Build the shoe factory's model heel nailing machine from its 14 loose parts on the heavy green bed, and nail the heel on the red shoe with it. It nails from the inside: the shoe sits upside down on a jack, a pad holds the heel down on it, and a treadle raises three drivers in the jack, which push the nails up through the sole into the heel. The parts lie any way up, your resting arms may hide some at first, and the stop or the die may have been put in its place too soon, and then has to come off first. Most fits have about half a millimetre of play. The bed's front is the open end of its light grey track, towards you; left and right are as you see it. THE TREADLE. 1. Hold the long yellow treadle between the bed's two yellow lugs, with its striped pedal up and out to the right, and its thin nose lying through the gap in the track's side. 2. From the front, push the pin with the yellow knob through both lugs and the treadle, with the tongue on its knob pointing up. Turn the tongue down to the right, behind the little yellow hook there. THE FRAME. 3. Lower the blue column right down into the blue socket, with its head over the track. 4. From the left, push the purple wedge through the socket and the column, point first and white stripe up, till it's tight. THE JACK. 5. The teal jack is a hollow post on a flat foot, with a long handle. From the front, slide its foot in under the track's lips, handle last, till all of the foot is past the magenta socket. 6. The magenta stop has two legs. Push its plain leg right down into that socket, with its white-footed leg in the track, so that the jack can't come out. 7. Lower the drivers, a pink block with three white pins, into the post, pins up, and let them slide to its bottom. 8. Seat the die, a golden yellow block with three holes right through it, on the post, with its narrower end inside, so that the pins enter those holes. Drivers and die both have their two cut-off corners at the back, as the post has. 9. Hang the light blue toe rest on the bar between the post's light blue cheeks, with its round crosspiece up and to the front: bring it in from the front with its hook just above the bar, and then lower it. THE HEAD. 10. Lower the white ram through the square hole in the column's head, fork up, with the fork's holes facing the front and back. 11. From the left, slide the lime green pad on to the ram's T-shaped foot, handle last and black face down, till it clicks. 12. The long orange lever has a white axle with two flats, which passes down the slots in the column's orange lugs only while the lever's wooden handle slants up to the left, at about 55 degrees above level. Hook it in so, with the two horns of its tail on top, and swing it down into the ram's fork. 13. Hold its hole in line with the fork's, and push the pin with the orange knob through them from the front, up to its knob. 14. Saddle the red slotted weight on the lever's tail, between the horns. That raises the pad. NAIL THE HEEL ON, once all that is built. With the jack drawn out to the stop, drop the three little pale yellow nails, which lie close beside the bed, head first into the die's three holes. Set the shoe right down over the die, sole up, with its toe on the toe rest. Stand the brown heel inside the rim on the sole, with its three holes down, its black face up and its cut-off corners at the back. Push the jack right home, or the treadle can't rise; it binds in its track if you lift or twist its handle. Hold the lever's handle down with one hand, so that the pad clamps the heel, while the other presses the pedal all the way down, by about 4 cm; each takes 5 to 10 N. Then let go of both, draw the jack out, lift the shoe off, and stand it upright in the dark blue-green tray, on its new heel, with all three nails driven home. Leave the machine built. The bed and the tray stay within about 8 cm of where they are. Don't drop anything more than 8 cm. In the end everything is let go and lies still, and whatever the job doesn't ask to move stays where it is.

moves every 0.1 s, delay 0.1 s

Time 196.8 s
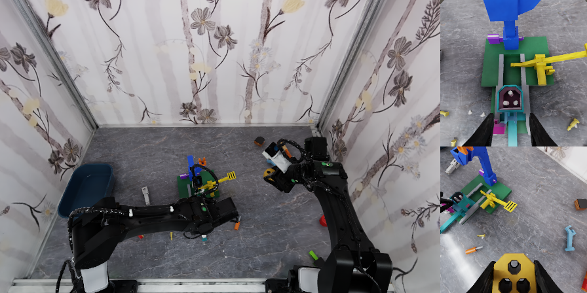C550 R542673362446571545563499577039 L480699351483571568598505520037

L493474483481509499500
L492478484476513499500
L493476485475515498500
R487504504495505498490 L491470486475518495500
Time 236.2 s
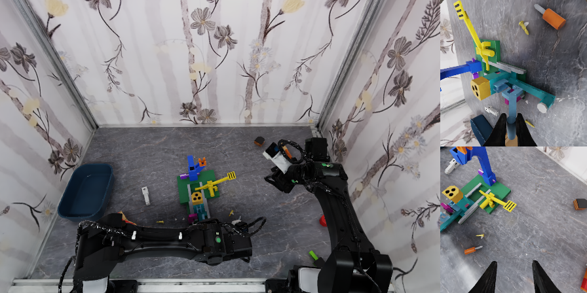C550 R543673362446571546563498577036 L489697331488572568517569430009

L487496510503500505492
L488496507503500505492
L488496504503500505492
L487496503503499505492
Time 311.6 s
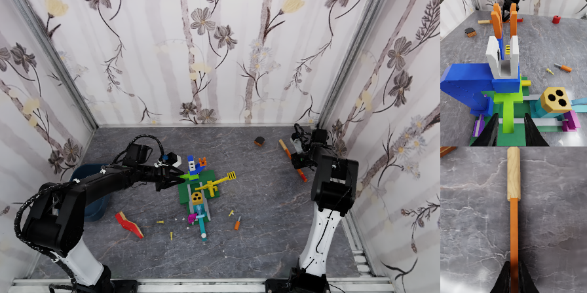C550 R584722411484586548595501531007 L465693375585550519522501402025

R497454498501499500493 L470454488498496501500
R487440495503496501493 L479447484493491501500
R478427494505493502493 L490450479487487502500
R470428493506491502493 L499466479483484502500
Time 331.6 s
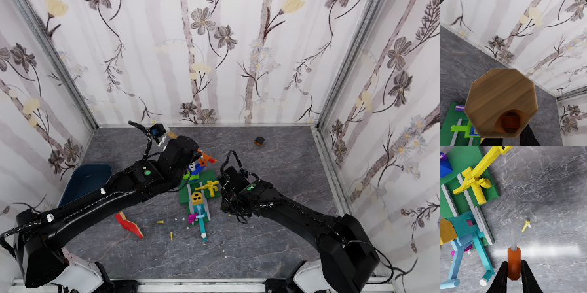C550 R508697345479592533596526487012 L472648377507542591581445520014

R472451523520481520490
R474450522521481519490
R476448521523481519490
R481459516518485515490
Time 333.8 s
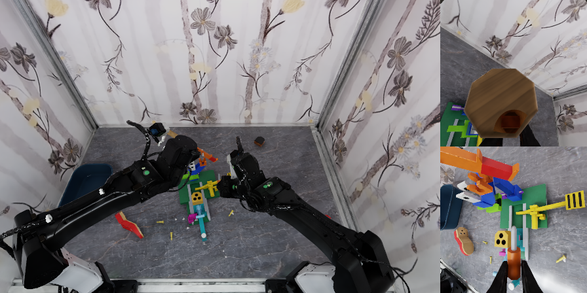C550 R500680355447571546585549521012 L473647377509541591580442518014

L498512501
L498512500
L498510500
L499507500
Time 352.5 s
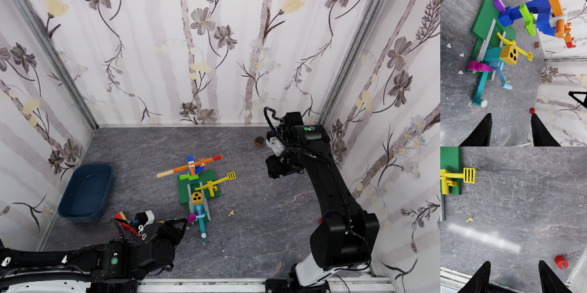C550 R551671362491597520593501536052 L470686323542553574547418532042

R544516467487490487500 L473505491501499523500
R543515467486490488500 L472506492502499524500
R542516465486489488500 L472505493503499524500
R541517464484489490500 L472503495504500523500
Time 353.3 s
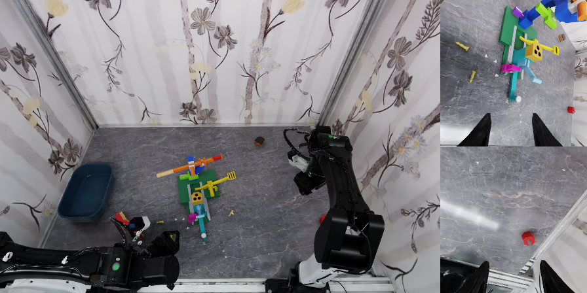C550 R578682352509599504586490551054 L461690316526566570575440529043

R535525471482488495500 L476497500508501523500
R534529473481489496500 L477497501508501523500
R532532474482490497500 L477497503509501524500
R529531476483490498500 L479496504509501524500
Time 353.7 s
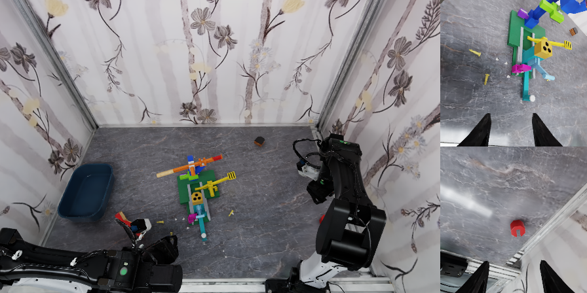C550 R590689349515599495580491559054 L459692314517569571585454525043

R524534479485492499500 L481498504510502525500
R520537482487493499500 L483500504510503527500
R512529484489494500500 L484499505510503523500
R507529484491496500500 L487505507510504524500
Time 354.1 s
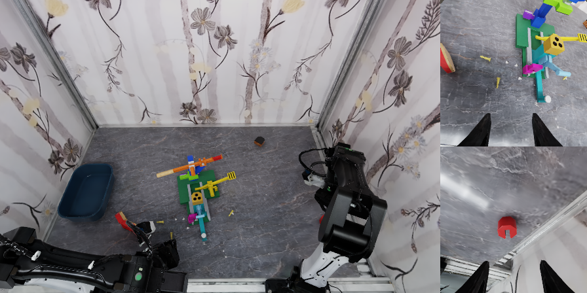C550 R599700347518598488576494564054 L457696313505569573593470521043

R503529484492497501500 L489510509511505526500
R500523482492499501500 L490518512510505527500
R498514482492500501500 L491519513509504523500
R497505484493500501500 L491516514508504517500
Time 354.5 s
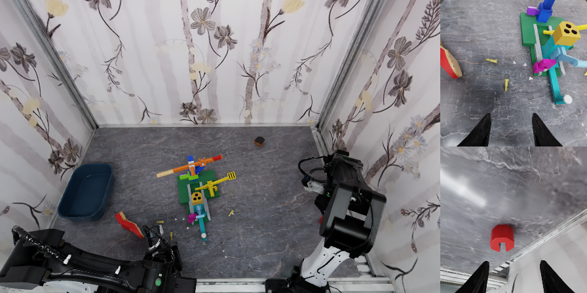C550 R601708347519597488574494567054 L457703314495566575598488517043

R496502483492500502500 L490512514508503515500
R495502481491500502500 L489508514508503512500
R494502479491500502500 L489504514507502510500
R494502480491500503500 L487501514507502509500
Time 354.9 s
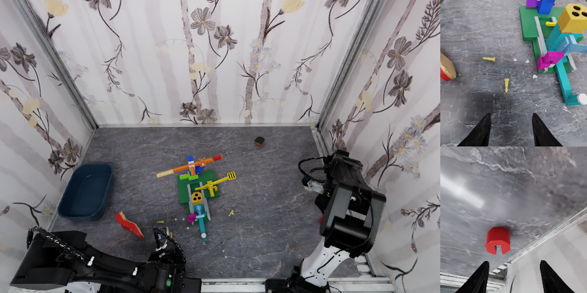C550 R602708348520597489574493567054 L457709315492564576599494515043

R494501482492500503500 L488500514507502509500
R496499487494500502500 L487500513507502510500
R497500492496500501500 L487501512506501510500
R498500496 L486501512506501510500
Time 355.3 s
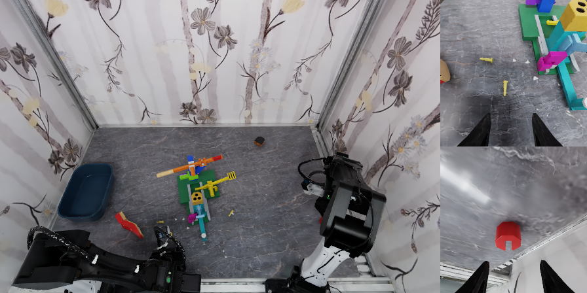C550 R601708344518597483574498567054 L458712317493564576599493515043

R499500498 L486498511506501510500
L485496509506501510500
L486494508506501510500
L485494507506501511500
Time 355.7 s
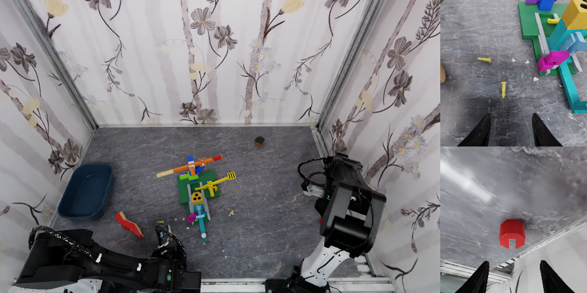C550 R601708343518597481574500567054 L458713319493564576599493515043

L484494507506501511500
L483493507507501511500
L484494506506500510500
L486495504504500509500
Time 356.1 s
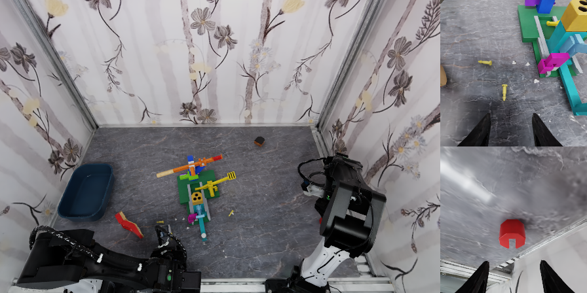C550 R601708343518597481574500567054 L457713319492562578599495514043

L490496503502500506500
L493497501501500504500
L496498500
L499499499
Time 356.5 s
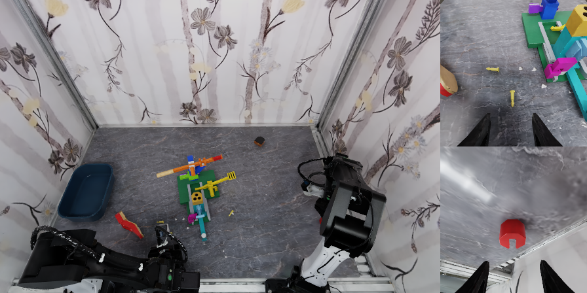C550 R601708343518597481574500567054 L454712321488559580599501514043

hold
hold
L502500499
L502500499
L502500499
L502500499
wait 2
R500509499
R500518497
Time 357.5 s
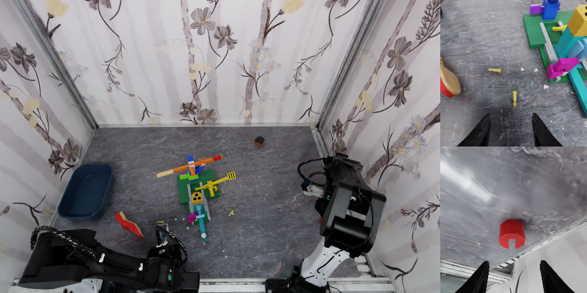C550 R601709343518597481574499567054 L454712321487558580599503513043

R501524496500500501500
R503523499
R504519503
R504514504
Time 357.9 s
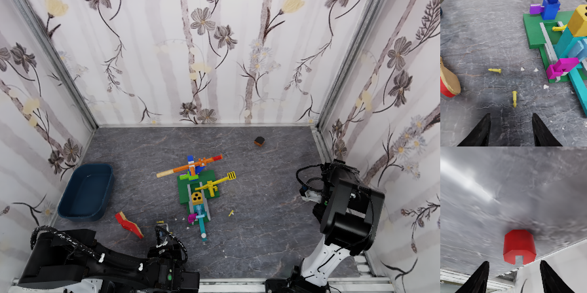C550 R600715340517596479574501567054 L454711321487558580599503513043

R503512504
R503510502
R503510502
R503509501
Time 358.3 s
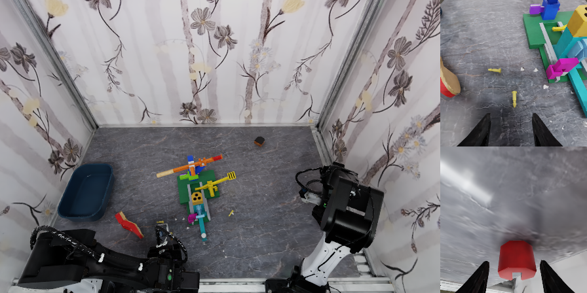C550 R601719341517597480574500567054 L454711321488559580599502513043

R502507501
R502506501
R501504501
R501504500
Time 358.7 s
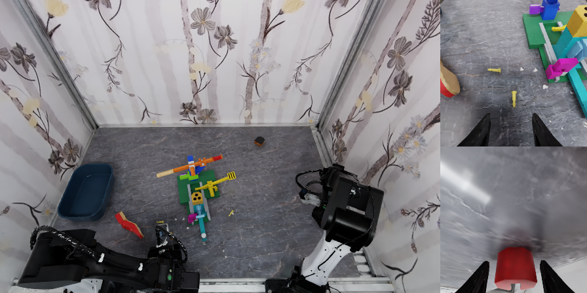C550 R601721341518597481574500567054 L454711321488559580599502513043

R501503500
R500502500
hold
hold
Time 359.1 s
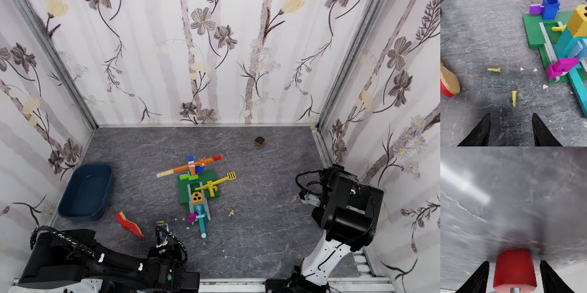C550 R601722341518597481574499567054 L454712321488559580599502514043

hold
R500501500500499501460
R500501500501499501460
R500500500501500501464
R500500500501500500465
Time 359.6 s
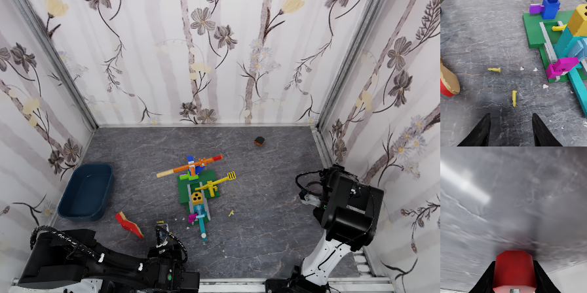C550 R602722341518597481574500568036 L454712321488559580599502514043

R500500500501500500465
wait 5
R499491500
R499481500
R492470494501500502490
R485459488501499503490
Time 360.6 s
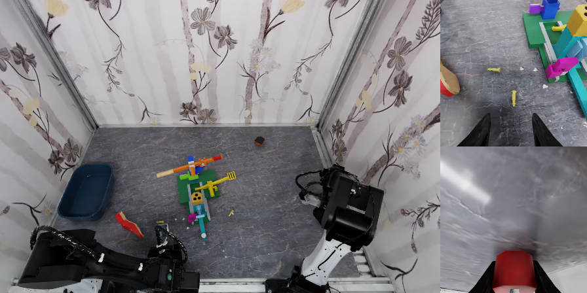C550 R601722340517597480574501568036 L454712321488559580599502514043

R474457489504496506490
R464462489505493510490
R457471489504492513490
R451477492503490516490
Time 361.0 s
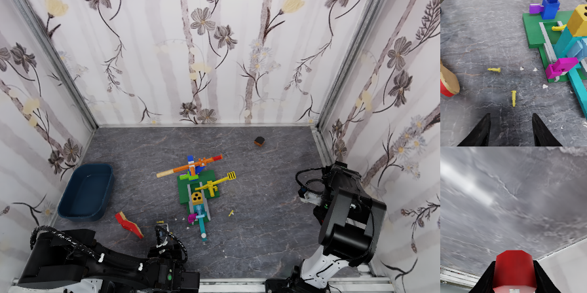C550 R596711338513598485571501570036 L454712321488559580599502514043

R449479495503489517490
R454480499504490516490
R454478503505490517490
R454475507506490518490
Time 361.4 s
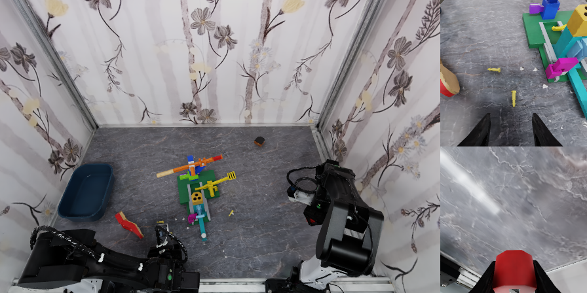C550 R583707337500599489563509577036 L454712321488559580599502514043

R458475509506491516490
R458470514508491517490
R457467516508491517490
R459467515508491517490
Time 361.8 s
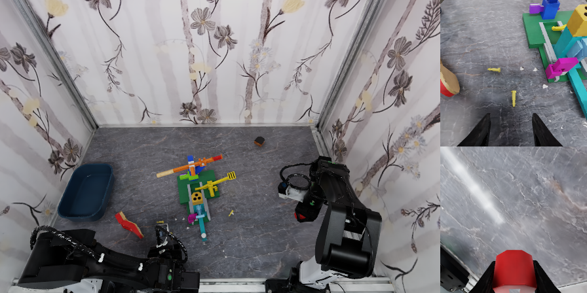C550 R572704340487599492554514583036 L454712321488559580599502514043

R452463517508489520490
R447460518508488522490
R440455522508487525490
R437453523507486527490
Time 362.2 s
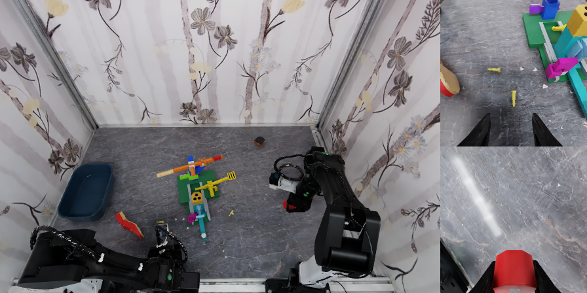C550 R561695347473596497542514590036 L454712321488559580599502514043

R436452522506486528490
R435449520506486528490
R435447519506486529490
R434445518506486529490
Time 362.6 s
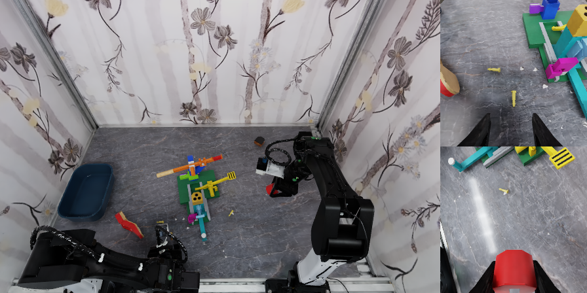C550 R545685356454589498524515596036 L454712321488559580599502514043

R434445518506486530490
R433445518505485530490
R439449515504487528490
R444452512503488527490
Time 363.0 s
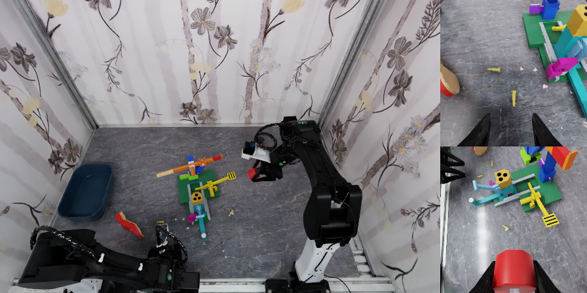C550 R528674365436577495507512599036 L454712321488559580599502514043

R450456508503489525490
R452457509504490524490
R451459512505490524490
R454461512505490524490
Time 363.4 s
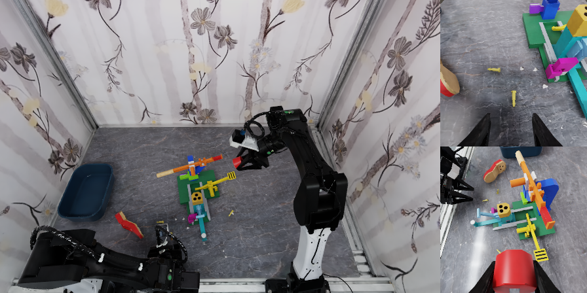C550 R515667371425566490494508600036 L454712321488559580599502514043

R453466514505490524490
R455470513504490524490
R458472512503490522490
R467480508502492519490
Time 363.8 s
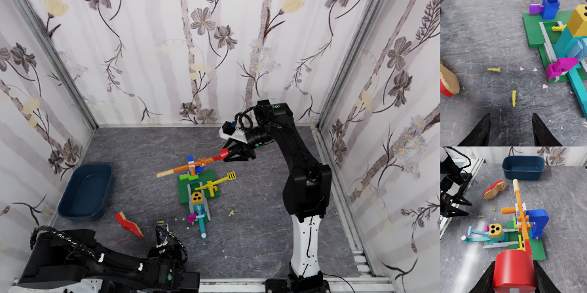C550 R503665379418555486484502599036 L454712321488559580599502514043

R477485503501494516490
R484489498499496514490
R485489499500497513490
R487490499500497512490
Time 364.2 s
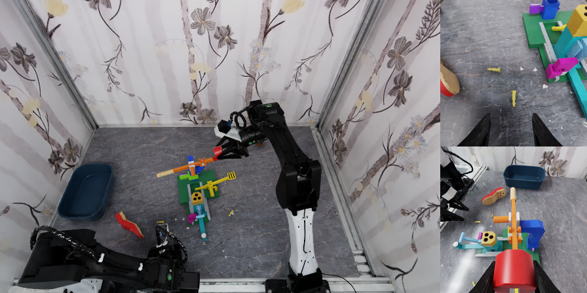C550 R498667382415550482480500598036 L454712321488559580599502514043

R489492498499498511490
R490492497499498510490
R491491496500498510490
R491489497501499510490
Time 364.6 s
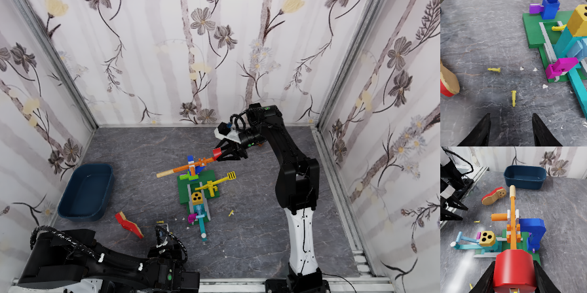C550 R498670382415548481479500598036 L454712321488559580599502514043

R491488497501499510490
R491484497501499510490
R491477497502499510490
R491475496501499510490
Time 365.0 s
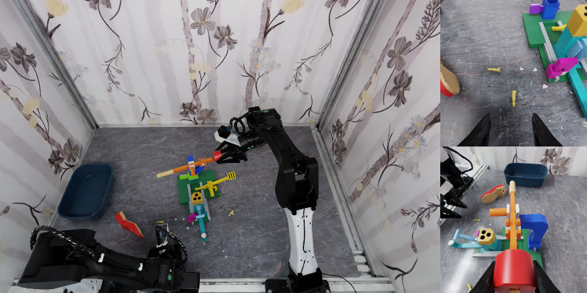C550 R498674382414548481478501598036 L454712321488559580599502514043

R491475496501499510490
R492476496501499510490
R491476496501499510490
R492477496501499509490
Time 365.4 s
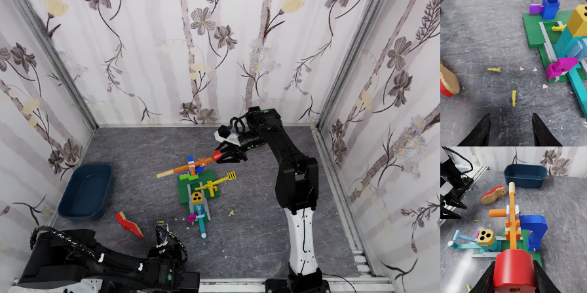C550 R497673382414547481478501598036 L454712321488559580599502514043

R493479496501499507490
R495482497502499505490
R497485497502500503490
R499490498
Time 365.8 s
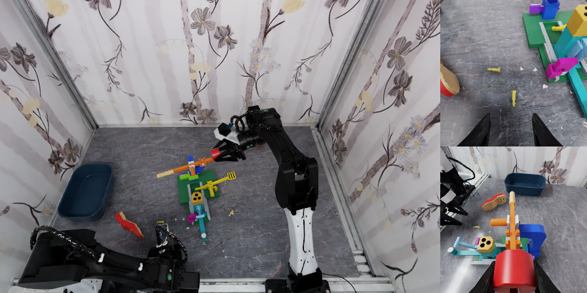C550 R496670382411542480478499597036 L454712321488559580599502514043

R501494498
hold
R500502500
R500504501
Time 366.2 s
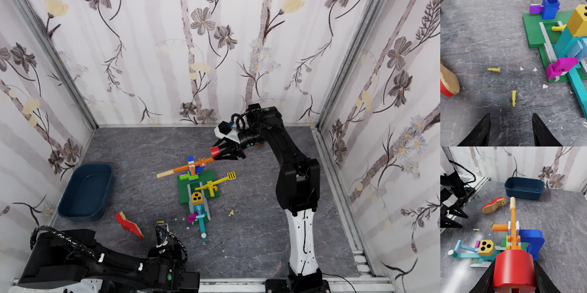C550 R495667381411541481478497597036 L454712321488559580599502514043

R501504501
R500504500
R501504500
R501504500
R501503500
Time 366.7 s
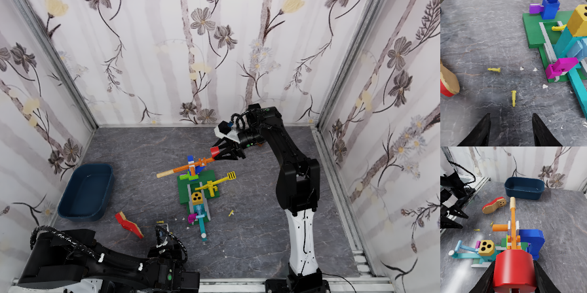C550 R495667381411541481478498598036 L454712321488559580599502514043

R501503500
R501503500
R501502500
hold
hold
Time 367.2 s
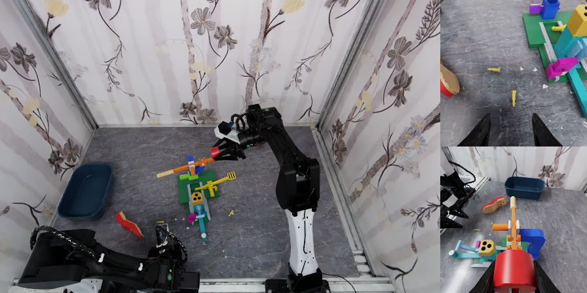C550 R495668381411541481478498598036 L454712321488559580599502514043

hold
R501503501
R502505501
R502506501
R502506501
R502505502
R502504502
R502504502
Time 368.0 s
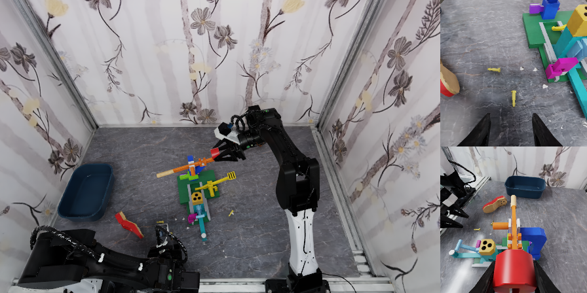C550 R495669381411541480478499598036 L454712321488559580599502514043

R502504501
R502504501
R502504501
R502503502
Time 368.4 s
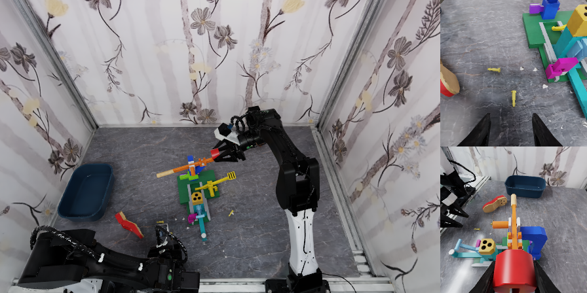C550 R496670381411541480478500598036 L454712321488559580599502514043

R502502502
R502502502
R502503501
R502504501
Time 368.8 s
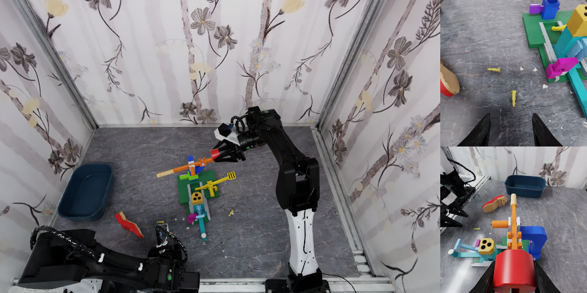C550 R495670381411541480478499598036 L454712321488559580599502514043

R502504501
R502502501
hold
hold
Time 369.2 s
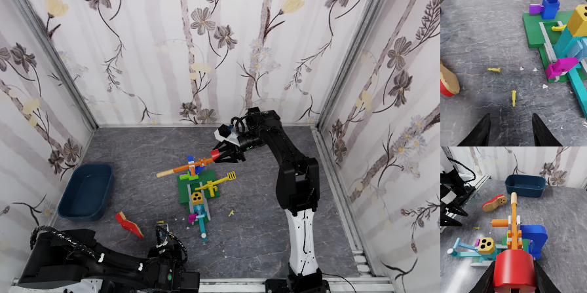C550 R495671381411541480478499597036 L454712321488559580599502514043

hold
R501502501
R501504500
R501506500500499499490
R501506500
R501506501
R501509501499500499490
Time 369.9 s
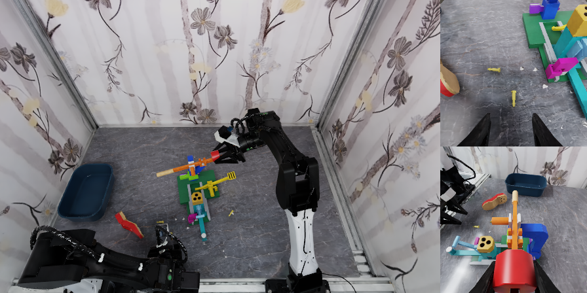C550 R496672381411541480477498597036 L454712321488559580599502514043

R502512501
R502514501
R502512502
R502511502
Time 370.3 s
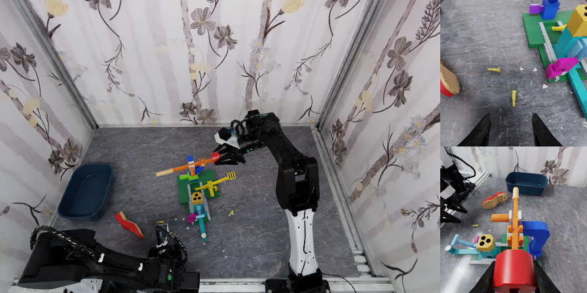C550 R496674381411541480477498597036 L454712321488559580599502514043

R502512502498500501490
R502513502
R502513502496500505490
R501514501495500510490
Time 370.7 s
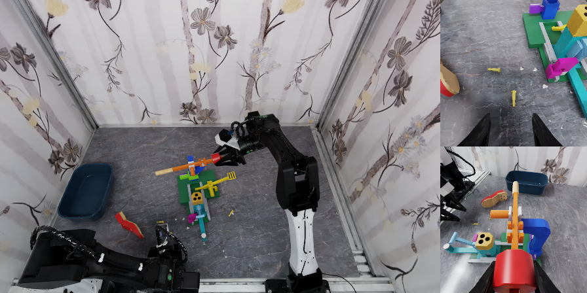C550 R496676381411541480476497597036 L454712321488559580599502514043

R500514501494500511490
R499515501493500512490
R499516501493500513490
R499517500492500513490
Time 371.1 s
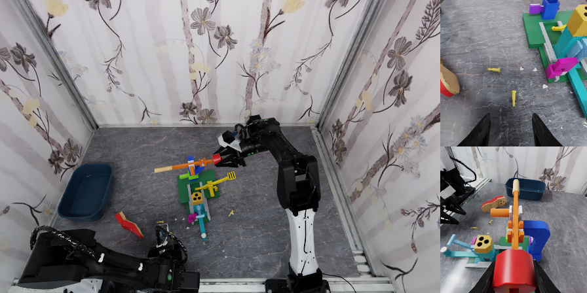C550 R496677381408533480477495597036 L454712321488559580599502514043

R498519500490499514490
R498520500490499514490
R498520500490499513490
R499516499491499508490
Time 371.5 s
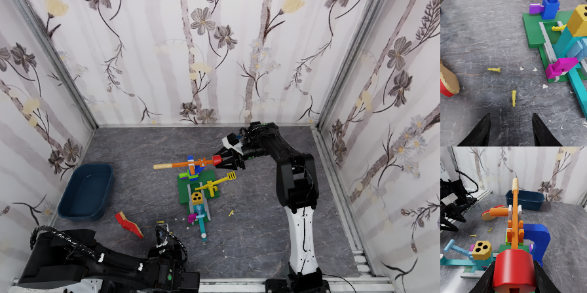C550 R496679381404518478477495597036 L454712321488559580599502514043

R499516500493500503490
R500516500494500500490
R500516500494500499490
R500516500495500498490
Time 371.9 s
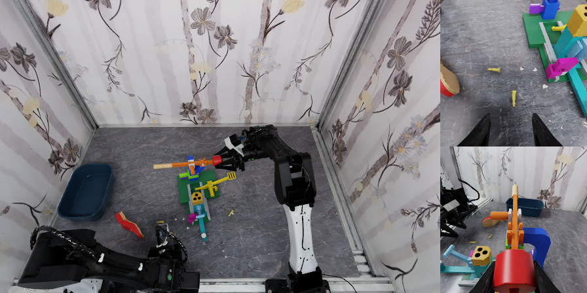C550 R495679381403512478477495597036 L454712321488559580599502514043

R500516500495500498490
R500516500495500498490
R500515500495500498490
R500515500496499497490
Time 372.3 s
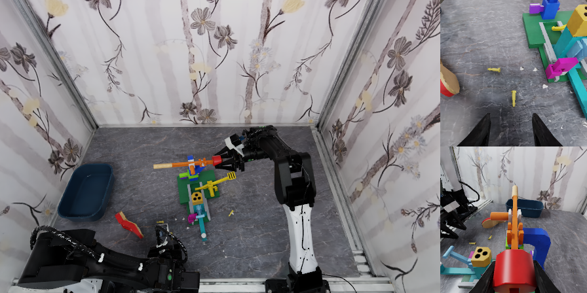C550 R495679381403510478478496597036 L454712321488559580599502514043

R500500500500500500490
R500500500500500500490
hold
hold
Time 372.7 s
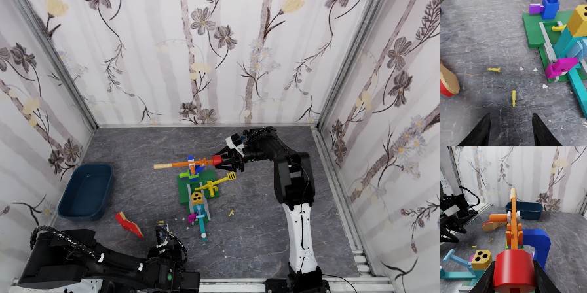C550 R495679381403506478478498598036 L454712321488559580599502514043

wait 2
R501503500
R501505499501499497490
R501507499501499496490
R501509498501499495490
R501511499501498495490
R501513498501498494490
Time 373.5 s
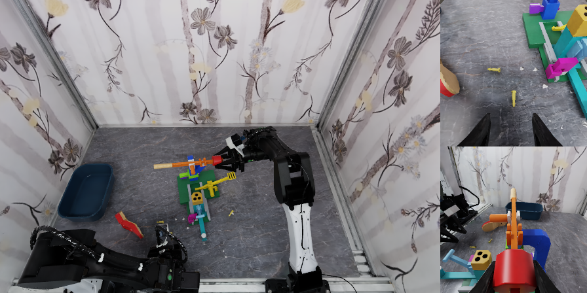C550 R495679381403506478478498598036 L454712321488559580599502514043

R501514498500498494490
R501516498500498493490
R502518498500498492490
R502520498500498492490
R502522498500497492490
R501525497500497491490
